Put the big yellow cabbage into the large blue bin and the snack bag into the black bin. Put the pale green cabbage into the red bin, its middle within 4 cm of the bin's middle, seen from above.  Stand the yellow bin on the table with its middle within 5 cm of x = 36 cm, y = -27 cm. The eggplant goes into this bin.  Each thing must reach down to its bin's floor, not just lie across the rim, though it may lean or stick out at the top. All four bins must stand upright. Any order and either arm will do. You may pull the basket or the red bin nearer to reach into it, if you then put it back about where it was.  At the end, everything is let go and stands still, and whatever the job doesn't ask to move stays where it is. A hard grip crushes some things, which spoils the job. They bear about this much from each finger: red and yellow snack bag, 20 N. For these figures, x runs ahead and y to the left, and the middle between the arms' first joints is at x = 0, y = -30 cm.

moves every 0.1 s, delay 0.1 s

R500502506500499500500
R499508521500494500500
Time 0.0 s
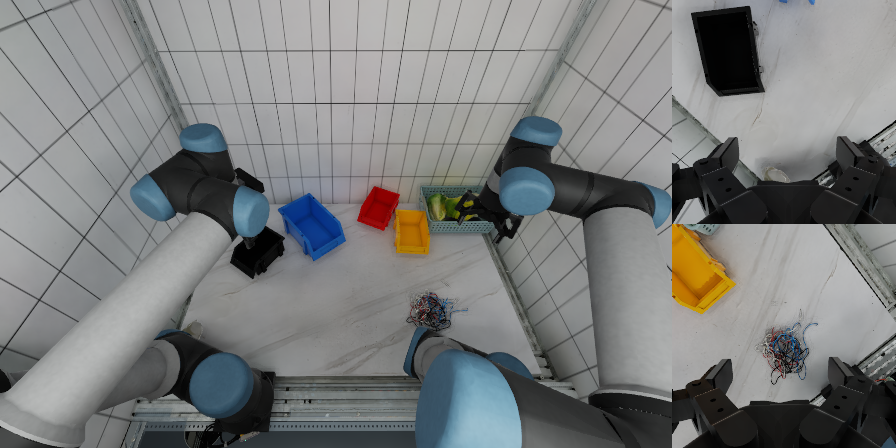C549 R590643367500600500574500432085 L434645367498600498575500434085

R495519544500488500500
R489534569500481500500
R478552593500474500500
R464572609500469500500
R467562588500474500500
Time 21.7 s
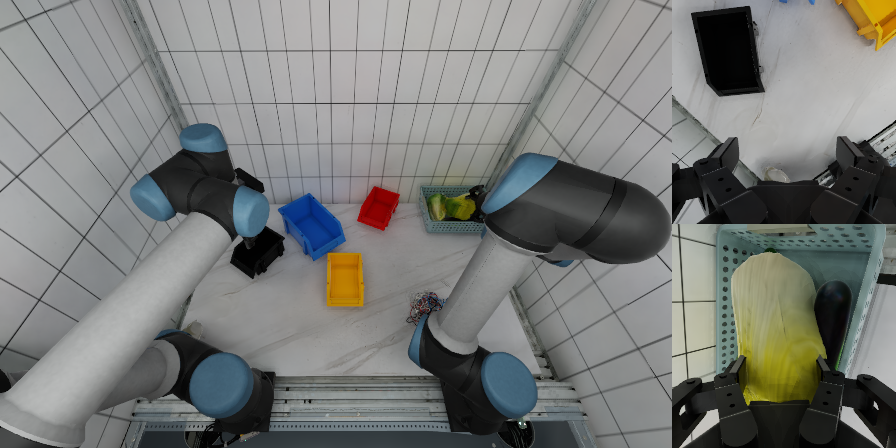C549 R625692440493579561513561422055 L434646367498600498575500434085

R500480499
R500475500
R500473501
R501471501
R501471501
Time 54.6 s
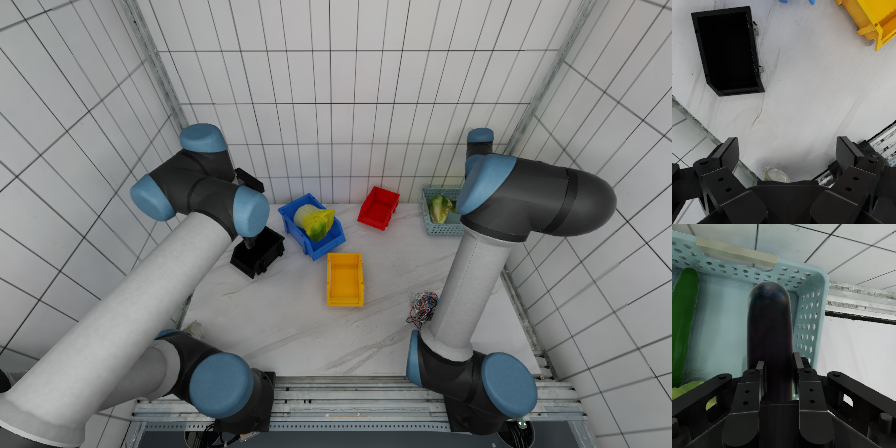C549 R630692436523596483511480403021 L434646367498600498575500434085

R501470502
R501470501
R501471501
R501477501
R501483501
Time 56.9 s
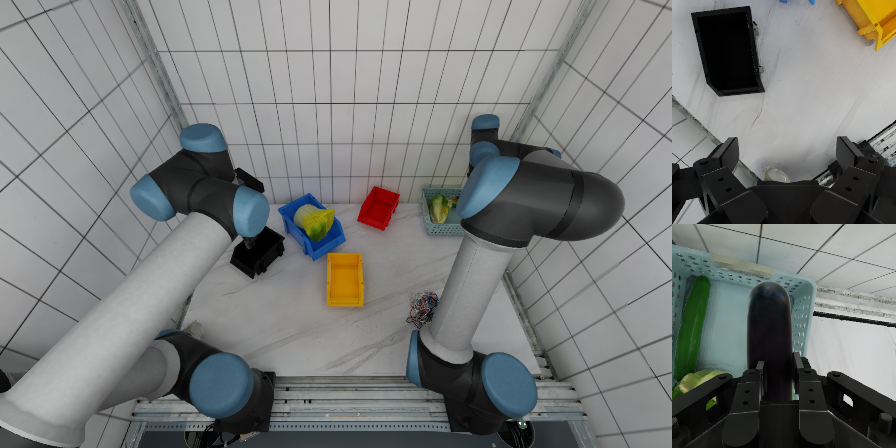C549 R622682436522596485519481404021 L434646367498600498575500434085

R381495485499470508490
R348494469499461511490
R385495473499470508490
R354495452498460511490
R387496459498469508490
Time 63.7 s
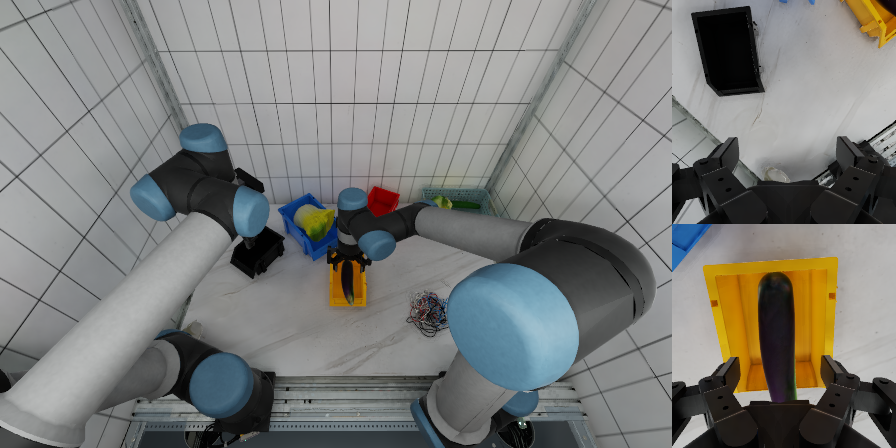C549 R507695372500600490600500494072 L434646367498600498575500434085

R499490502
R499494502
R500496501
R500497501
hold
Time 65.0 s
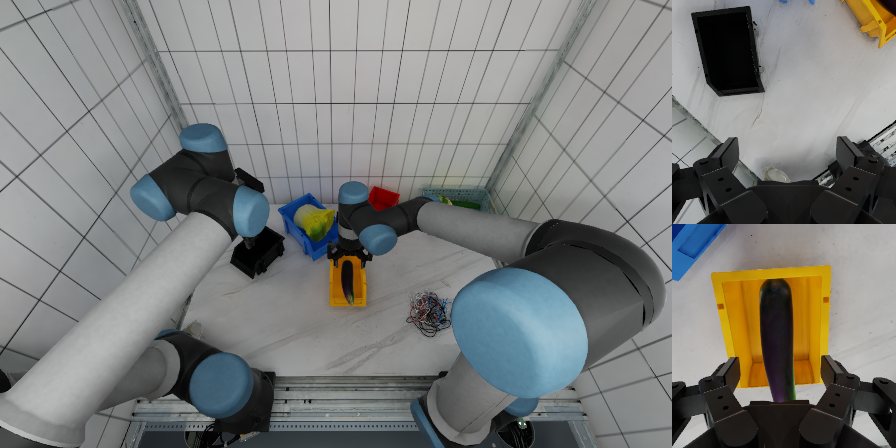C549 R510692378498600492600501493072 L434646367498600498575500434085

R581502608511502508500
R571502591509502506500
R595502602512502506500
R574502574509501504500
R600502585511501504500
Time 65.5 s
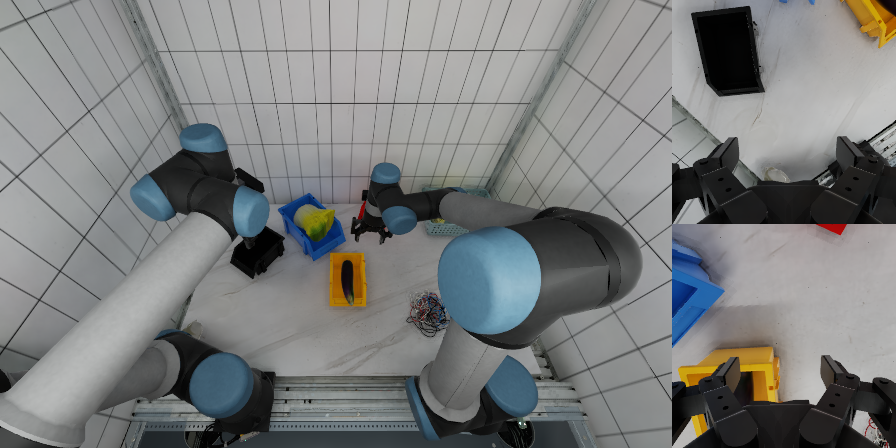C549 R531692404492600502599508492072 L434646367498600498575500434085

R579502563509501502500
R608502573512501502500
R585502554509501501500
R613502560511502500500
R632501559513502498500
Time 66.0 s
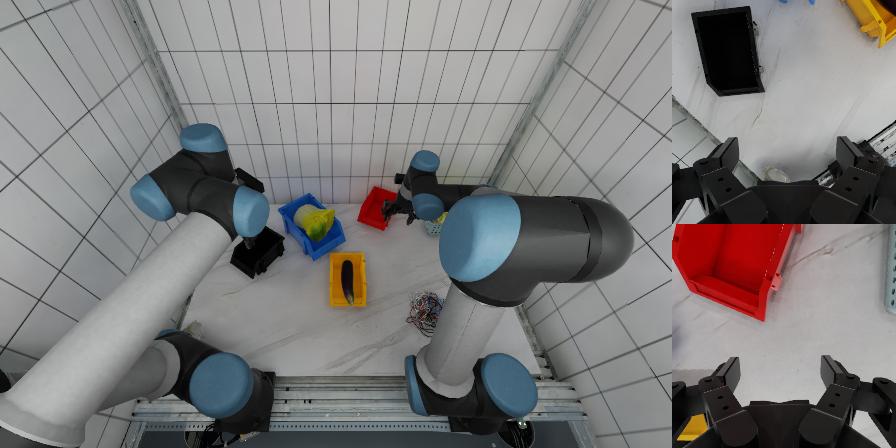C549 R559692423490599512599511492072 L434646367498600498575500434085

R610501546510502498500
R618501541511501497500
R610501531510501497500
R592502523508501497500
R566502515505501498500
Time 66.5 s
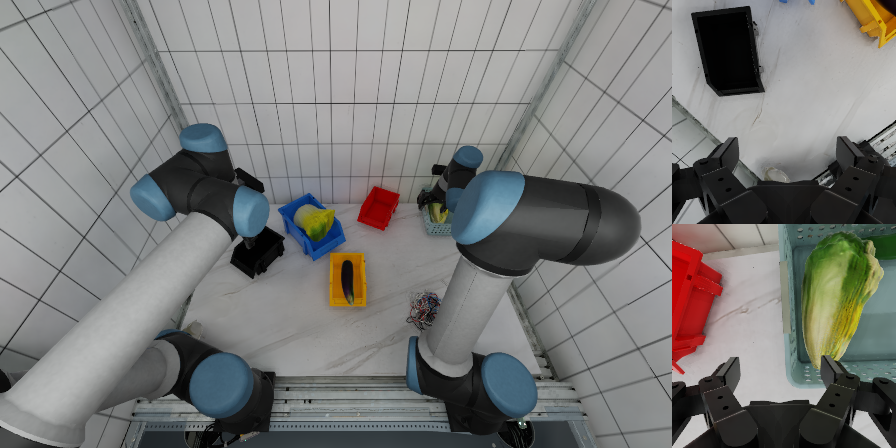C549 R594692436493597524599509491072 L434646367498600498575500434085

R540502509503501498500
R521502504
R510502502
R504503501
R502503501
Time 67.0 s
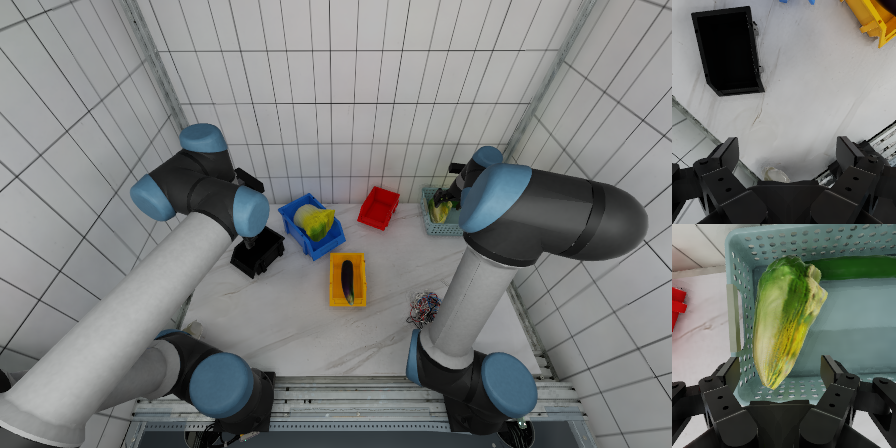C549 R604692438495596527599508491072 L434646367498600498575500434085

R501503500
R500502500
hold
hold
hold
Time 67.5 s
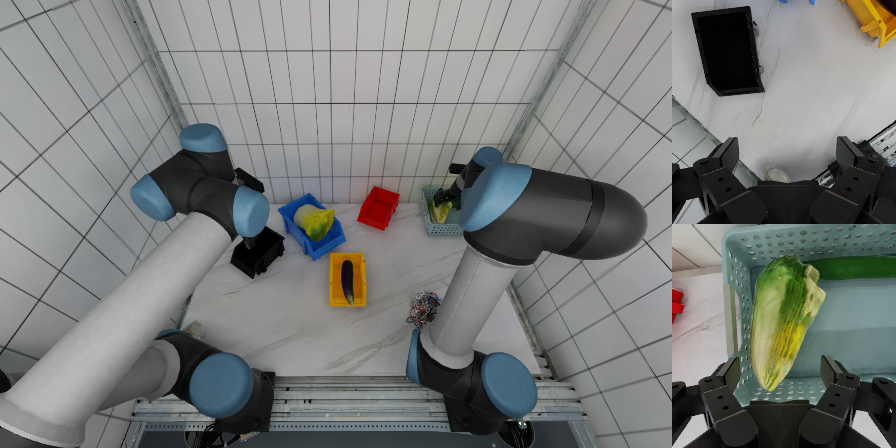C549 R604693438495596527599508491072 L434646367498600498575500434085

hold
R499505501
R498511503
R497517505
R496521506
R495523506
R495524505
R495523505
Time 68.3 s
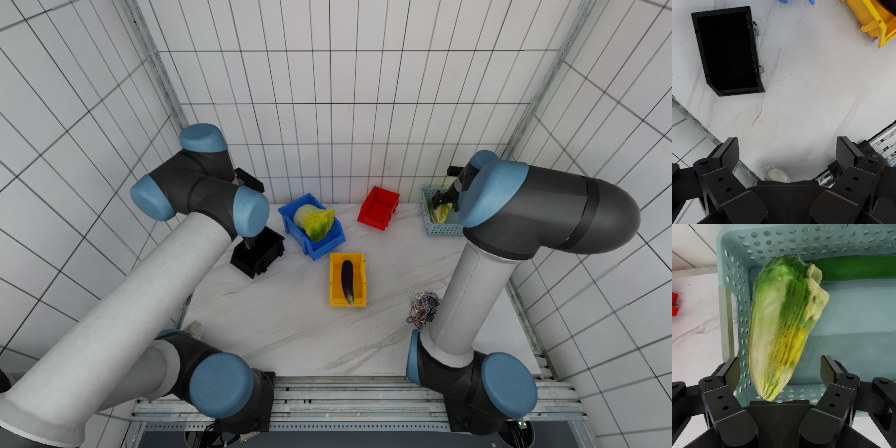C549 R604697440495596527599508491072 L434646367498600498575500434085

R497523504500503501500
R499524504500505501500
R501525504500508501500
R502525504499510500500
R502526504499511500500
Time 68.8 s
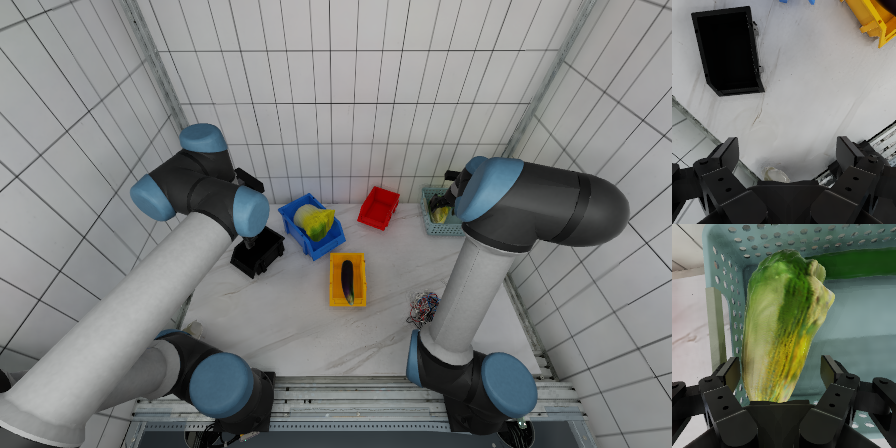C549 R604705442496596527599508485072 L434646367498600498575500434085

R502525504499511500500
R501519502500508500460
R501513501500505500460
R500508500500503500460
R499505499
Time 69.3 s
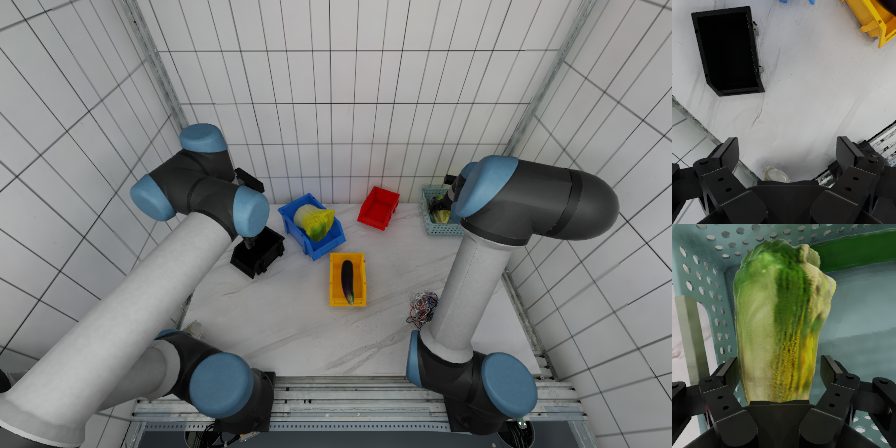C549 R605709443499596528597508477056 L434646367498600498575500434085

R498503499499500500460
R498503498499500500460
R498503498499500501460
R498503498499500501460
R498503498
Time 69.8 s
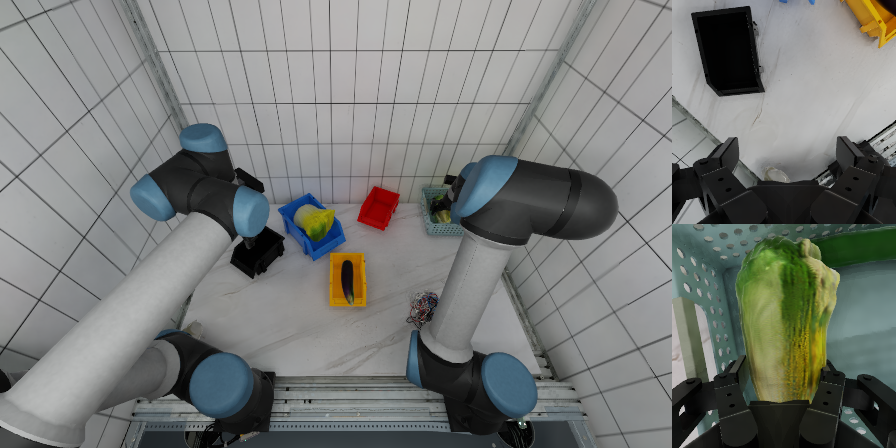C549 R605709444499596528597508477055 L434646367498600498575500434085

R498503498
R498503498
R498503498
R498497498
R498491498
R498485498
R498480498
R499476499
R499474500
R499473500
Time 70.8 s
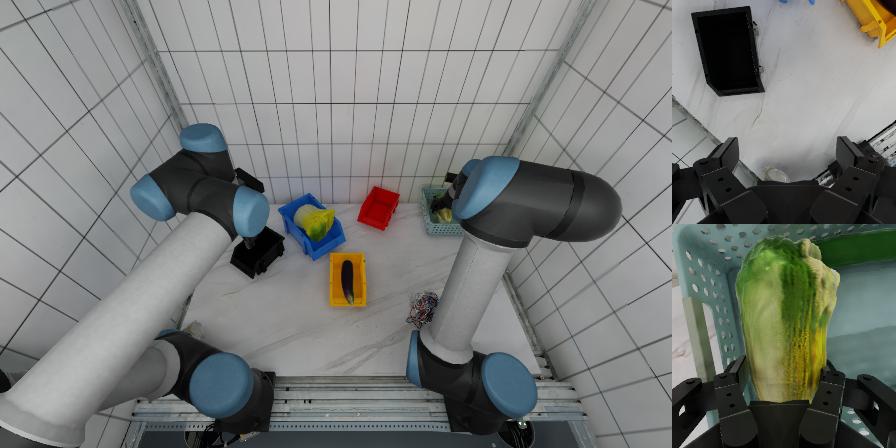C549 R605705443498596526597508477055 L434646367498600498575500434085

R499472501
R499472499
R499472497
R499472495
R500472494
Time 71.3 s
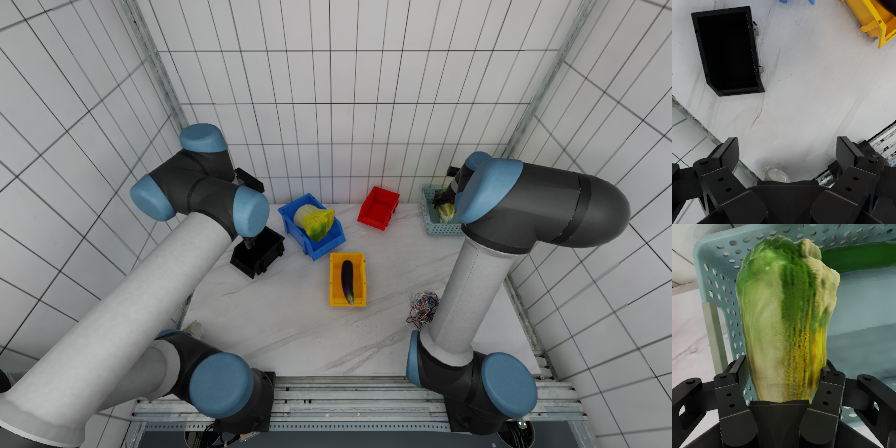C549 R604698442498596526597508477055 L434646367498600498575500434085

R500472493
R500475494
R500475494
R500475494
R500474494
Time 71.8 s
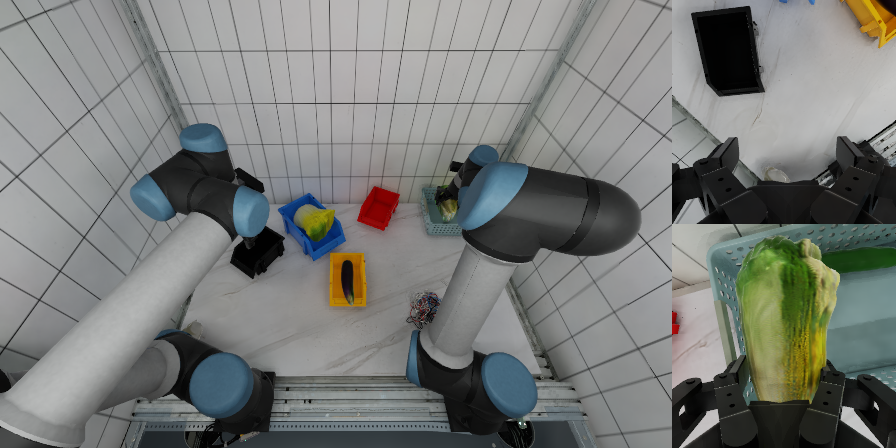C549 R604692440498596526597508477055 L434646367498600498575500434085

R500473493
R500473493
R500476494
R500482496
R500487497
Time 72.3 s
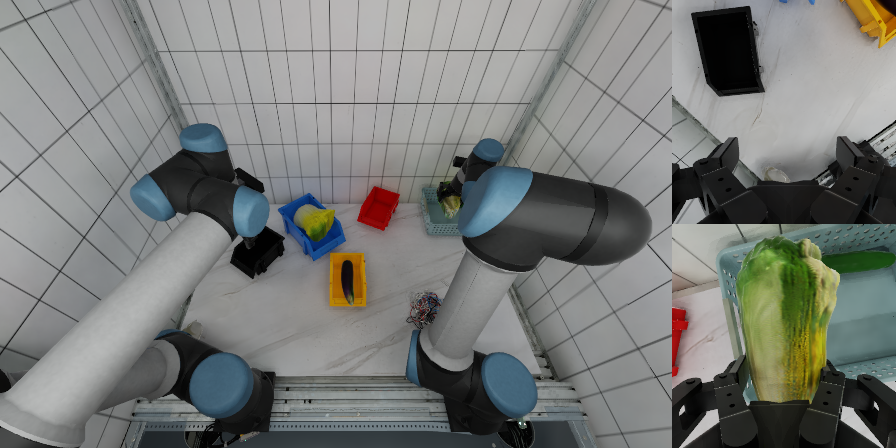C549 R604685438498596526597508477055 L434646367498600498575500434085

R500491499
R500494499
R500495500
R500496500
R500496500
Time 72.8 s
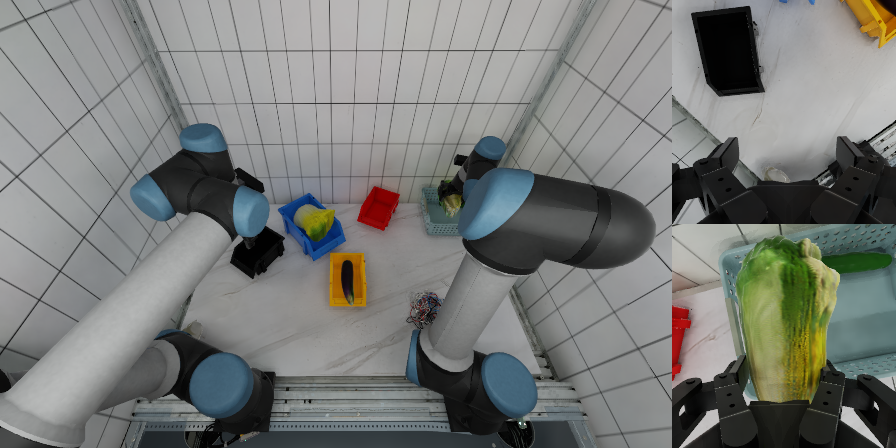C549 R604683438498596527597508477055 L434646367498600498575500434085

R500497500
hold
hold
hold
hold
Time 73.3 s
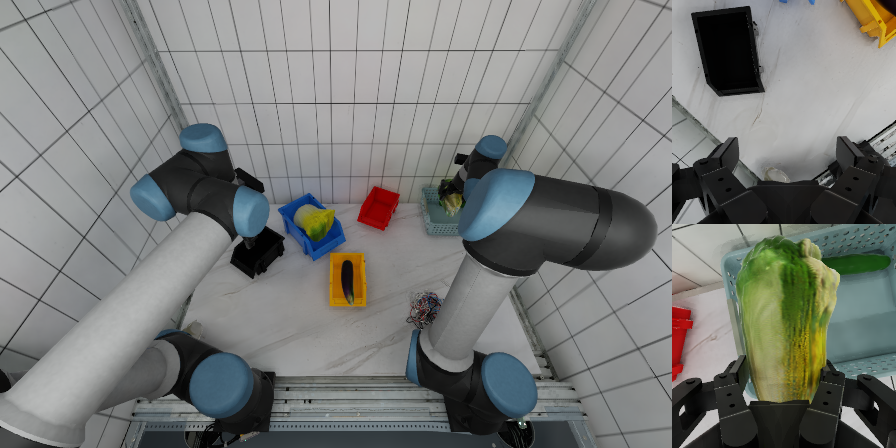C549 R604682438498596527597509477055 L434646367498600498575500434085

hold
R492500504499501501490
R470496513496502503490
R437491524491505506490
R399486531486507509490
R366481532481509510490
R386485524484508508490
R372482516481509507490
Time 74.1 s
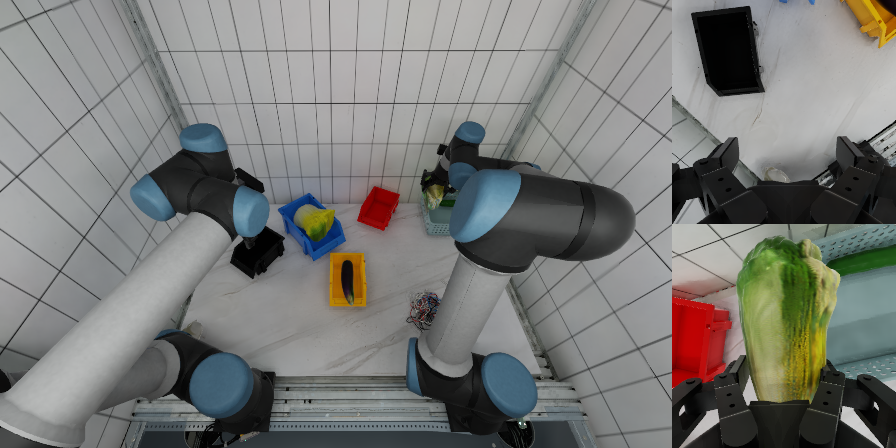C549 R577677447491598515594513469055 L434646367498600498575500434085

R368481506481509505490
R395486501484507503490
R399486495485507502490
R420490492488505500490
R443494493491504500490
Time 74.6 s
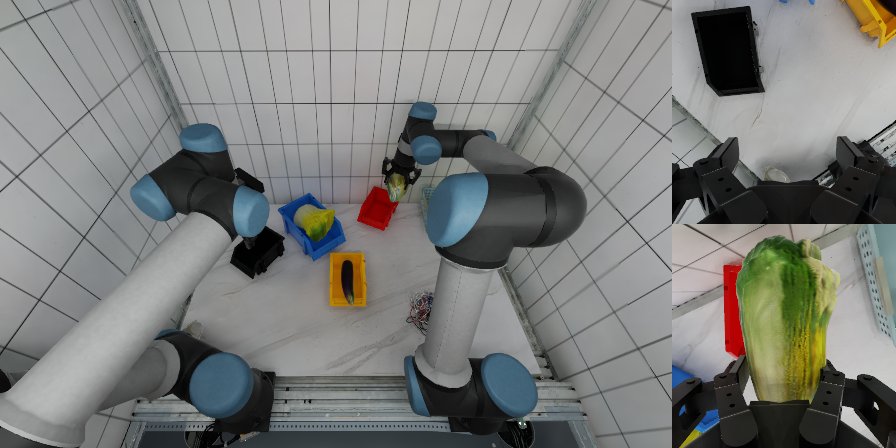C549 R548672448488599501591512460055 L434646367498600498575500434085

R463497495494502500490
R479500497497501500490
R489502498
R494503499
R496504499
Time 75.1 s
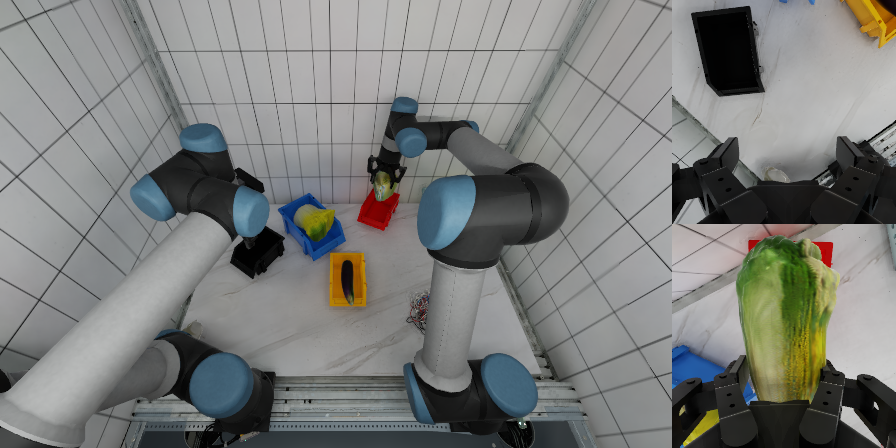C549 R539671447488599497590510458055 L434646367498600498575500434085

R497504499
R498503500
hold
hold
hold
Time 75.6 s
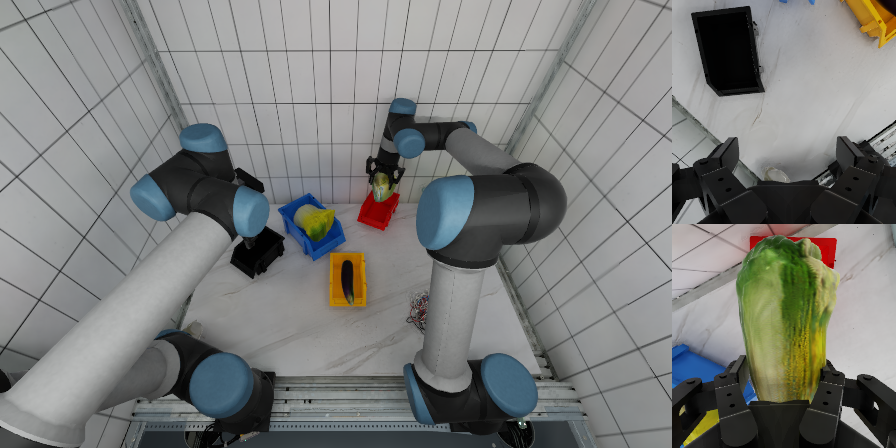C549 R538672447488599496590510458055 L434646367498600498575500434085

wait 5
R501505500
R501511500
R501517500
R501522499
R501526499
R501527499
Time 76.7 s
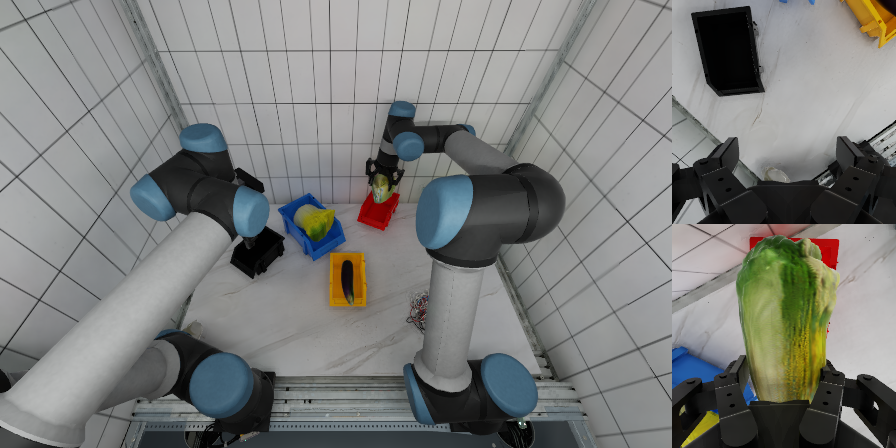C549 R538676448488599497590510458055 L434646367498600498575500434085

R501523498
R501523498
R501524498
R501525498
R501527498
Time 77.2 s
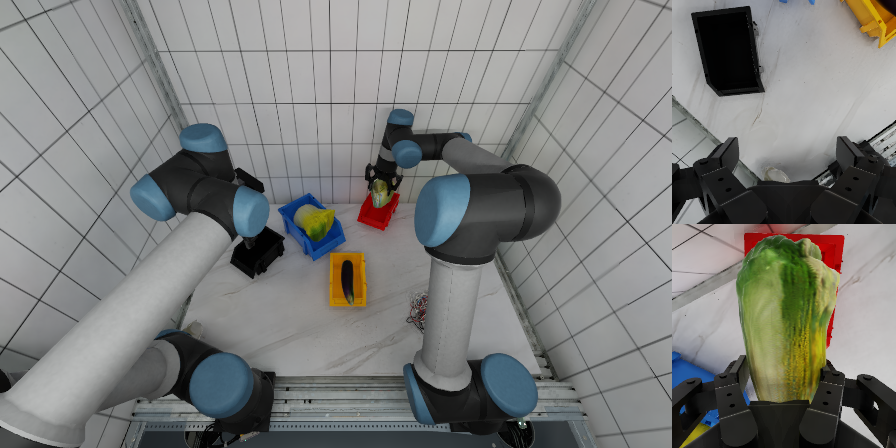C549 R538681448488599497590510458055 L434646367498600498575500434085

R501528498
R501528498
R501523498
R501523498
R501524498
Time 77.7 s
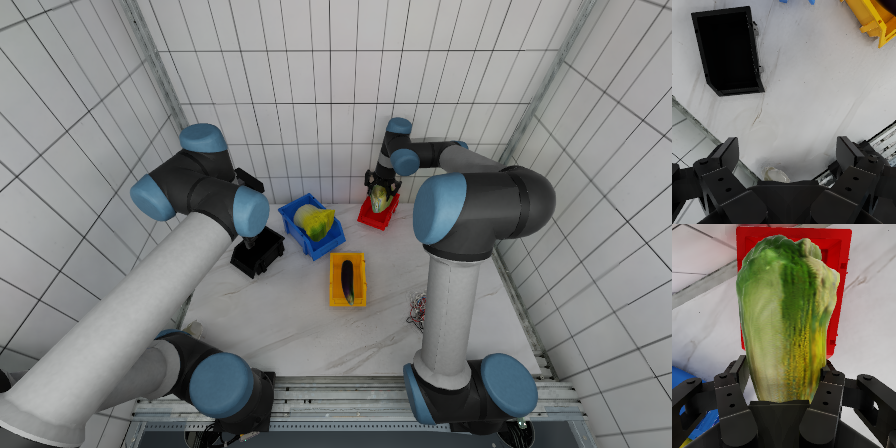C549 R538688448488599497590510458055 L434646367498600498575500434085

R501525498
R501527498
R501528498
R501528498
R501523498
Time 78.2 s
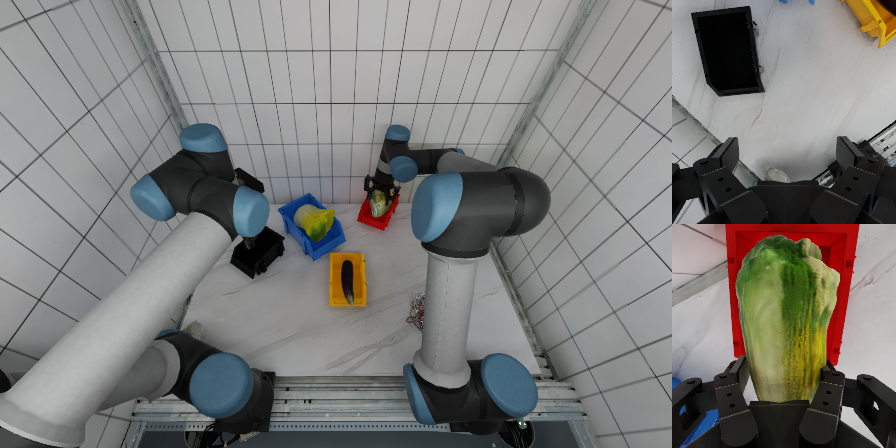C549 R538696448488599497590510458055 L434646367498600498575500434085

R501517498499500500519
R501512498499500500519
R501508498499500500519
R501506497499500500519
R501505497499500500514
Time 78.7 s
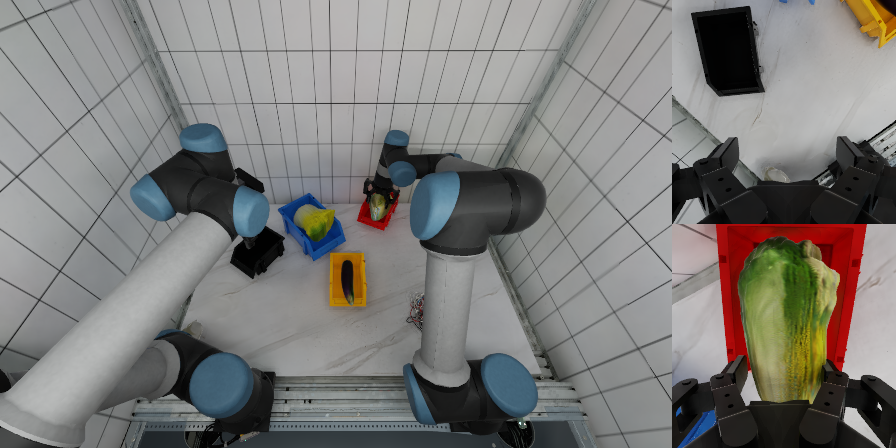C549 R538698448488599497590510458074 L434646367498600498575500434085

R501504497
R501503498
hold
hold
hold
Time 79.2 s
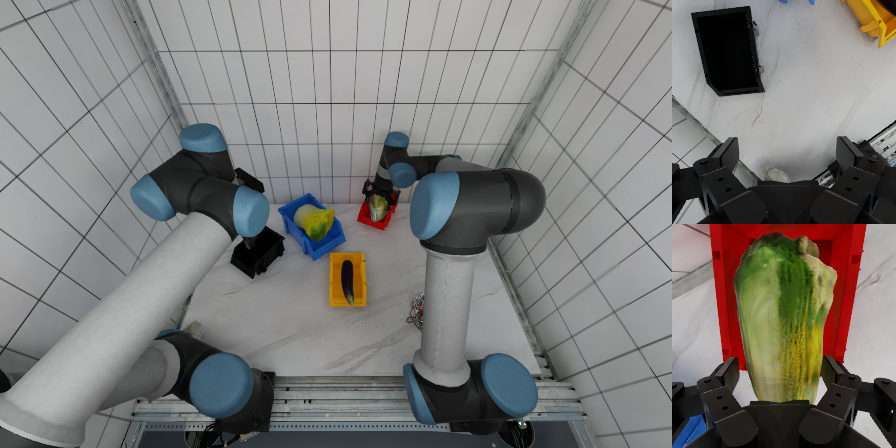C549 R538700447488599496590510458073 L434646367498600498575500434085

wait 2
R501493501
R501487501
R502481501
R502475502
R503472503
R502474503
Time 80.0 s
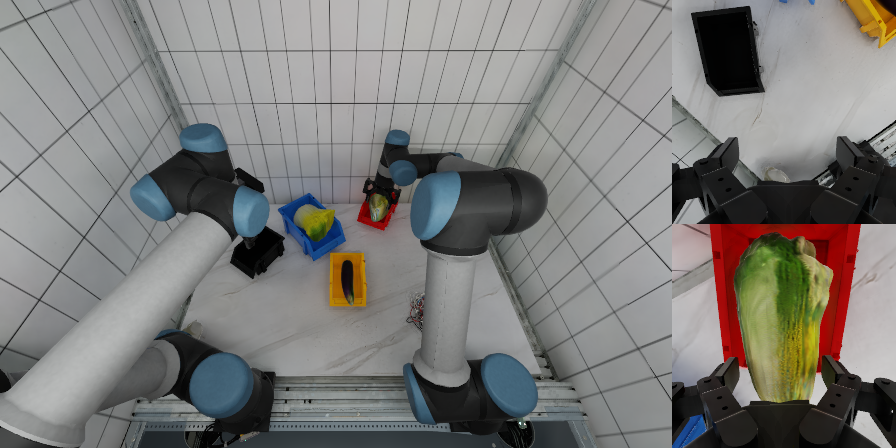C549 R539697447488599495590509458073 L434646367498600498575500434085

R503473503
R503472503
R503471503
R503470503
R503469503
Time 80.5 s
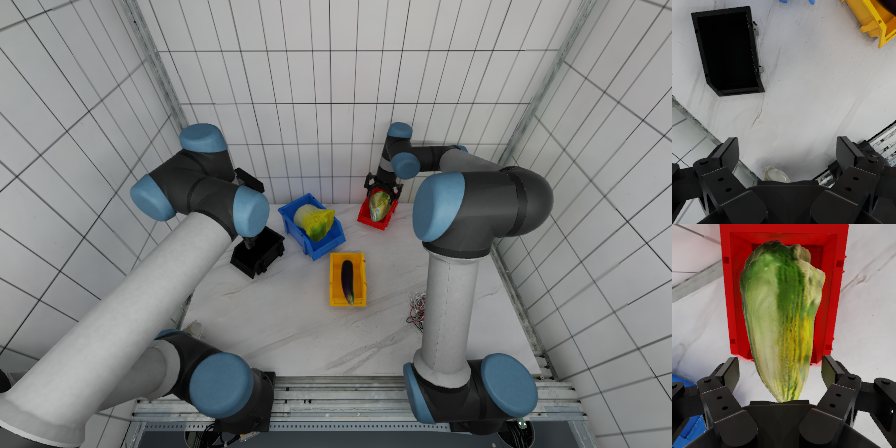C549 R540689447488599495590509458073 L434646367498600498575500434085

R502472503
R502478503
R501484502
R501488502
R500491502
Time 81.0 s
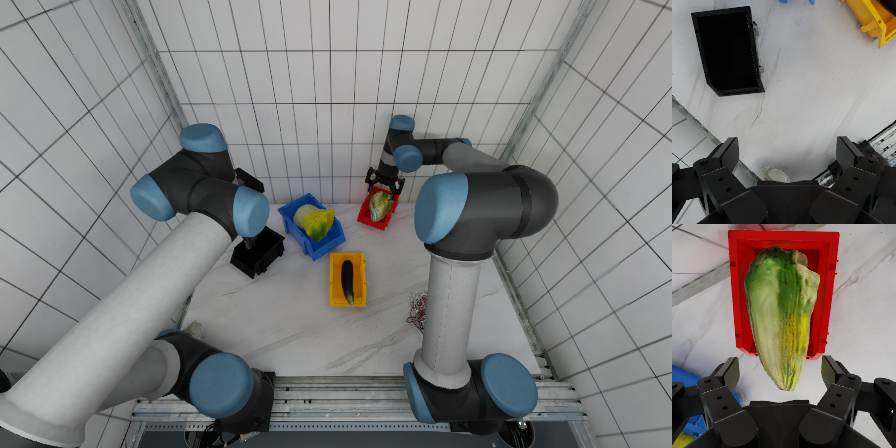C549 R540685448488599495590509458073 L434646367498600498575500434085

R500492502
R500493502
R500494502
R500495501
R500497501
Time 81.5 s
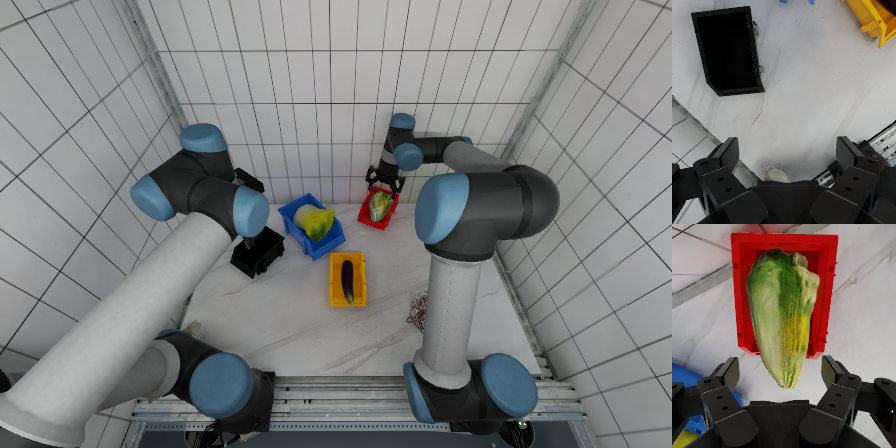C549 R540683448488599496590510458073 L434646367498600498575500434085

hold
hold
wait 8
L493506498500498500500
L475521493499494501500
L449543482498488502500
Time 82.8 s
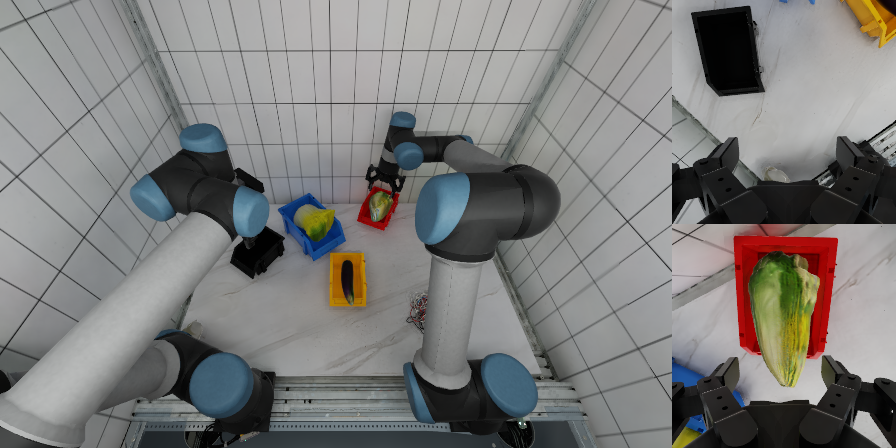C549 R540683448488599497590510458073 L432647366498600497576500436085

L422567466497482503500
L401588445496476503500
L418574451496480503500
L415583433496477503500
L440561447497483502500
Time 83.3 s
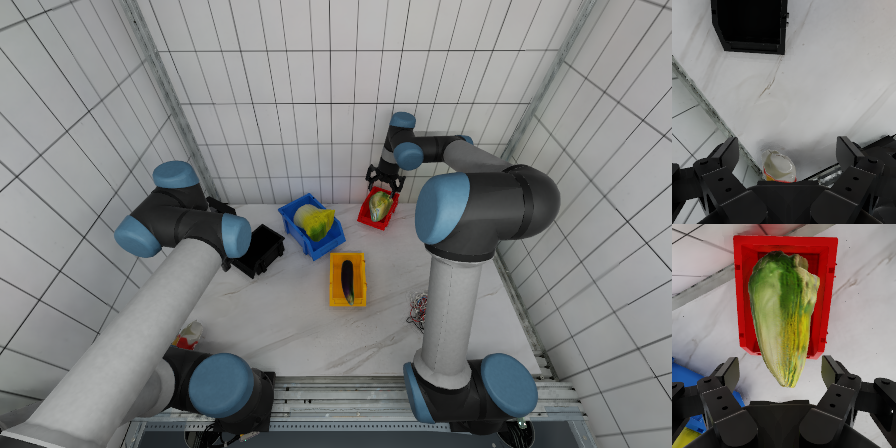C549 R540683448488599496590510458073 L408669354496600493588500453085

L438569431496480502500
L442573420496479501500
L448573414495479501500
L460561424496482501500
L474543445497488501500
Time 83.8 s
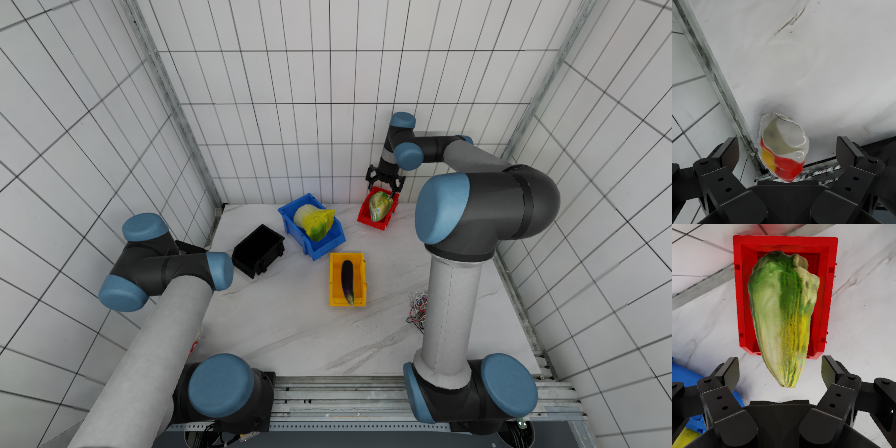C549 R540683448488599496590510458073 L391689332497599488596500472085

L486526466498492501500
L493514482499496500500
L497507491
L498503495
L499501498
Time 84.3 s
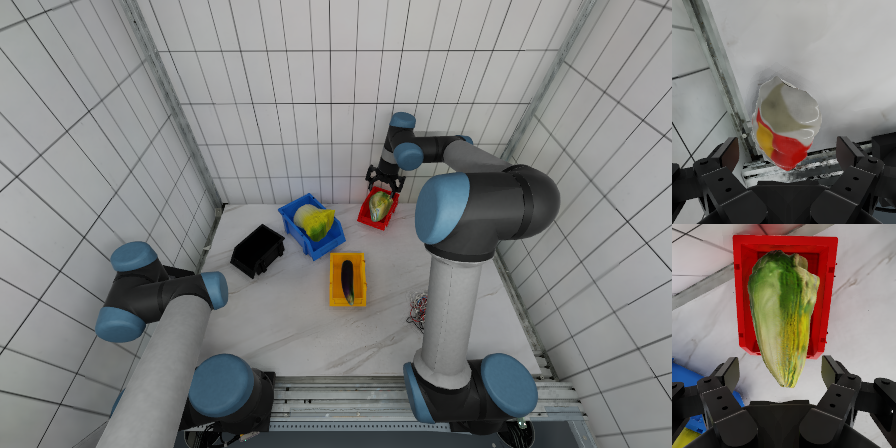C549 R540683448488599496590510458073 L388694326497599486597500476085

hold
hold
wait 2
L499501500501503499500
L498502499502506497500
L497504499503509496500
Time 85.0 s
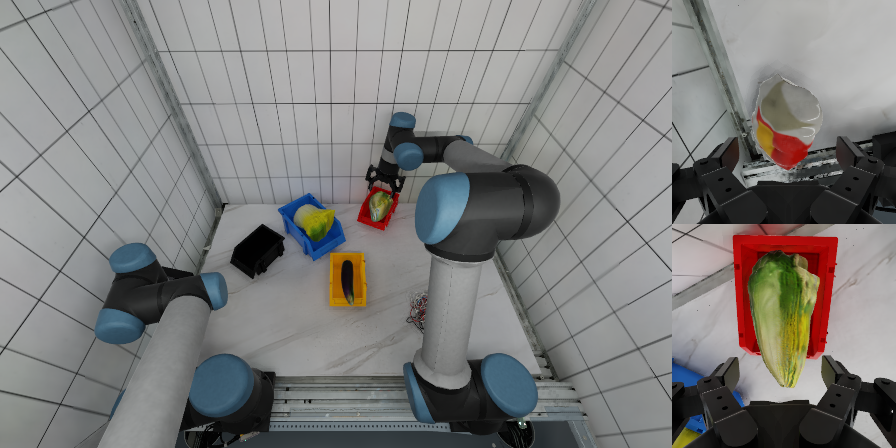C549 R540683448488599496590510458073 L388694325497599487597499475085

L497504498503510495500
L497504498503510495500
L497504498503509495500
L497504499503508495500
L497504499503508496500
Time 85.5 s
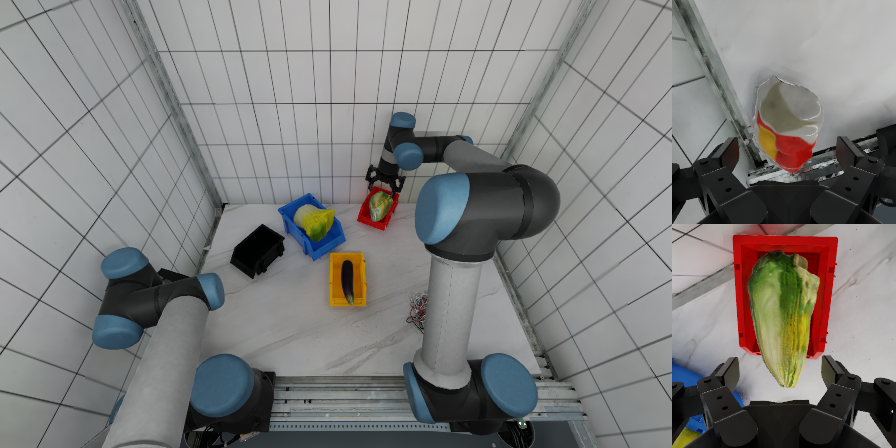C549 R540683448488599496590510458073 L387695325502600490594495465085

L497504499502507496500
L498503499502507496500
L498503498502507496500
L498503498502507496500
L498503499502507497500
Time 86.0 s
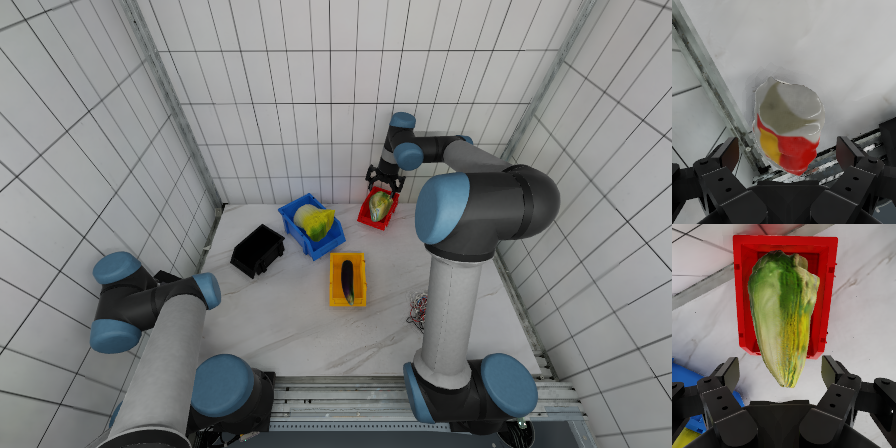C549 R540683448488599496590510458073 L386696325505600492591492459085

L497503499502507497500
L497503499502507497500
L497503499502507496500
L498503499502506497500
L499502499502504497500
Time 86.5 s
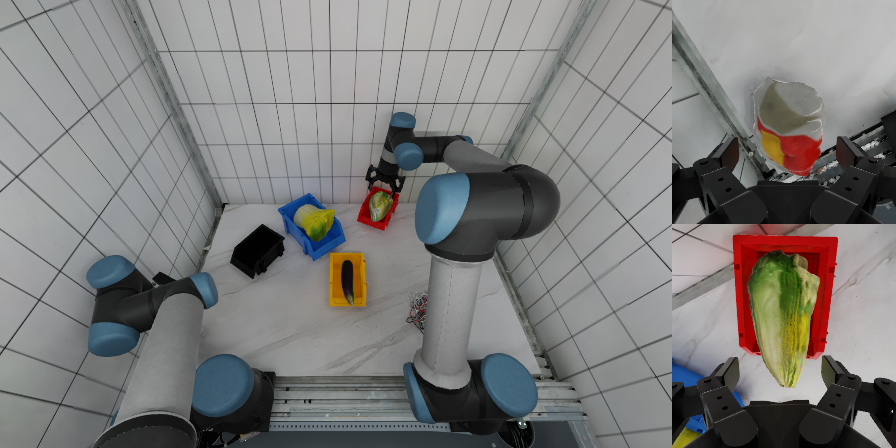C549 R540683448488599496590510458073 L385697324508599494587490452085

L499501500501503498500
hold
hold
hold
hold
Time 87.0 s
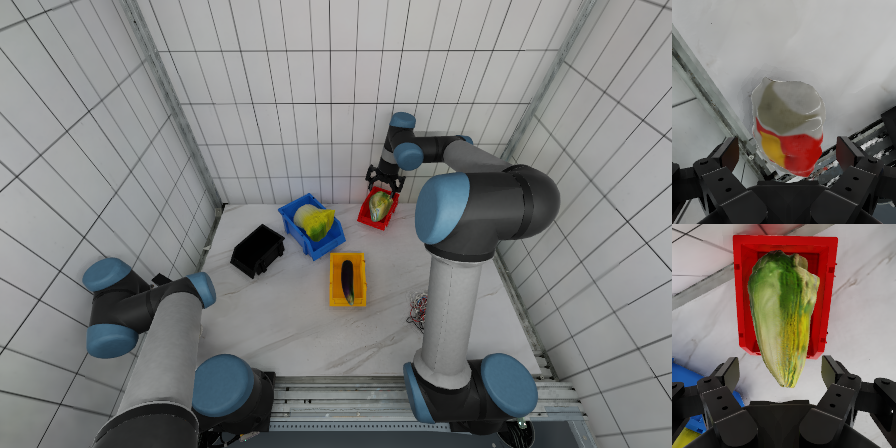C549 R540683448488599496590510458073 L385698324510599494586489450085

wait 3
L500505500
L501512499
L502517499
L502522498
L503524497
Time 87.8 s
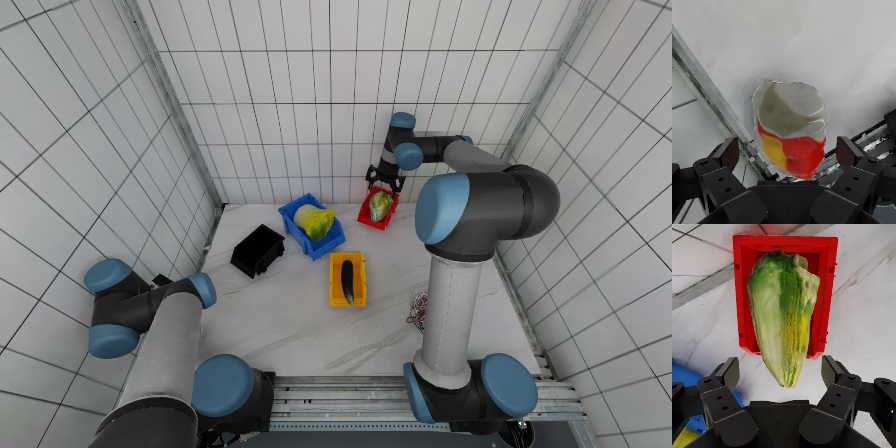C549 R540683448488599496590510458073 L385701324509599495586489450085

L502520497
L502520497
L502521498
L503523498
L503524498
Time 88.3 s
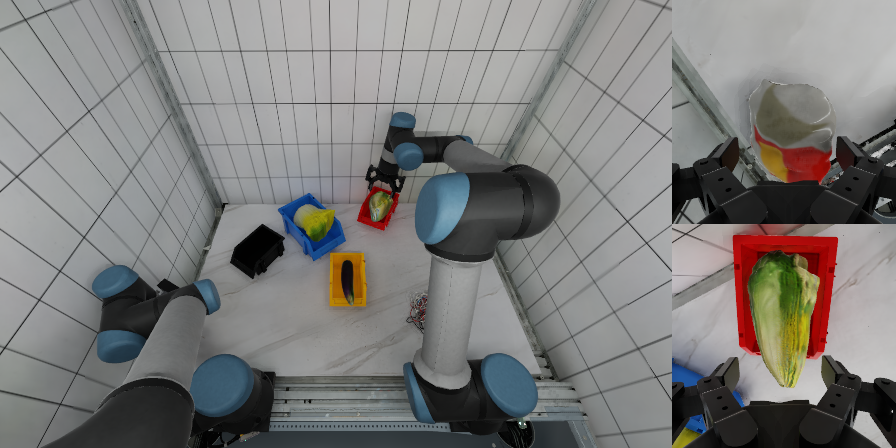C549 R540683448488599496590510458073 L385706324509599495586489450085

L503525498
L503526497
L503526497
L503524497
L502518498
